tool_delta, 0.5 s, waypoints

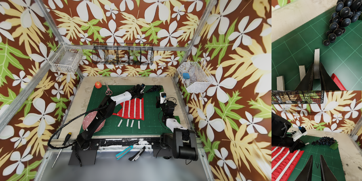R 214 724 468, -25 21 94, 97 0 26, 20. L 75 861 593, 39 75 54, 81 1 -59, 12. Camera 880, 2 80 60, 100 -2 0

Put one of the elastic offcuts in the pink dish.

R499500500501500500499 L493483409499502500488
